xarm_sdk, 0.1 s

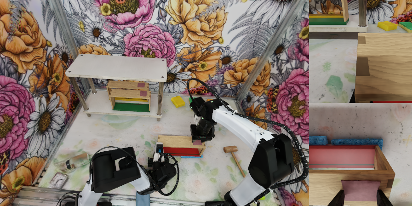R 272 -195 127, -1 1 -100, -3 -100 -1, 43. L 264 0 53, 98 -2 -18, -3 -100 -2, 7. Camera -113 50 790, 69 -3 -72, -1 -100 4
right.set_servo_cartesian([272.4, -194.5, 127.4, -179.7, 0.6, -1.6])
right.set_gripper_position(392)
left.set_servo_cartesian([264.5, 0.1, 53.4, -174.6, -79.4, -6.8])
left.set_gripper_position(63)

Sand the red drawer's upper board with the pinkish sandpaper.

right.set_servo_cartesian([268.0, -131.8, 111.3, -173.7, 2.7, -0.5])
right.set_gripper_position(291)
left.set_servo_cartesian([258.9, 11.2, 23.7, -146.8, -73.3, -35.3])
left.set_gripper_position(0)
